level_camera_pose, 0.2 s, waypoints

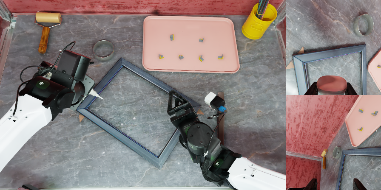R 107 668 281, -29 20 94, 42 90 -7, 44. L -176 683 324, 0 86 51, 58 -42 70, 34. Camera 836, 1 92 40, 100 -1 0
R527667320471520594542590493044 L456671331500586551558458570034

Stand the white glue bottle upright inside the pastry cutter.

R527667320471520594542590493045 L460671328519593531540464584029
